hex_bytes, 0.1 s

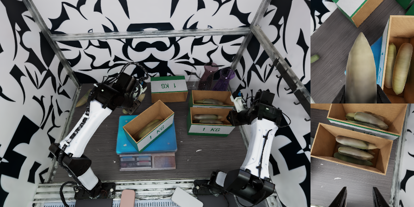R 365 688 394, -10 87 48, 98 0 19, 36. L -111 646 448, 19 86 47, 74 19 -64, 37. Camera 959, -1 82 57, 100 1 0

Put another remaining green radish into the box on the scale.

8008008008008008009AA8068E882A7E47EB83EFFF
